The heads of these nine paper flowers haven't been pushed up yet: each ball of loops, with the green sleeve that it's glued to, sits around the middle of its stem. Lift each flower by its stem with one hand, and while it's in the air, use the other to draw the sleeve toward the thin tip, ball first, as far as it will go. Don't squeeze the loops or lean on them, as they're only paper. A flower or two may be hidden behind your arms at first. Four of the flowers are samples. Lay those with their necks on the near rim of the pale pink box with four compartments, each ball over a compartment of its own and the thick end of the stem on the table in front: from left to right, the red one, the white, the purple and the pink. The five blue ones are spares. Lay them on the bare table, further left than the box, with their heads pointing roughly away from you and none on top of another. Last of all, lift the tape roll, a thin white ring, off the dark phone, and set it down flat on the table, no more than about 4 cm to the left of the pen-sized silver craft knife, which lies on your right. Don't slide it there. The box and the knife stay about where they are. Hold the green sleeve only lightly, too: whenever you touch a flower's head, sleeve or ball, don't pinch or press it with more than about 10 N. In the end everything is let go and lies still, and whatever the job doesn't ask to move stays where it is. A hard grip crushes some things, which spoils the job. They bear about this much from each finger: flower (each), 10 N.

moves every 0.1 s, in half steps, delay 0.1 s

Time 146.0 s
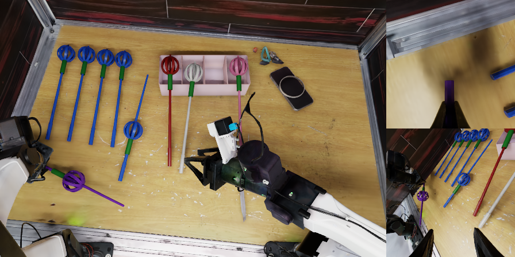C566 R506668306422545544562543565050 L397702317466588534546484588011

R544502513613446422490 L666444540557542455500
R544504513613446420494 L679452533554550447500
R544502513611446418500 L683444534556554443500
R544504511608444414500 L687432532555558439500
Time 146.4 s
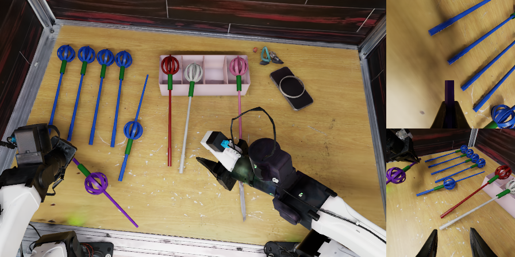C566 R512667308426546550550488586040 L420697320494582557557456569011

R544502511606444413500 L689424529555562437500
R542502511599448416500 L691418531551566435500
R539500509589452421500 L689414531546570434500
R533500506571462435500 L687416534536570433500
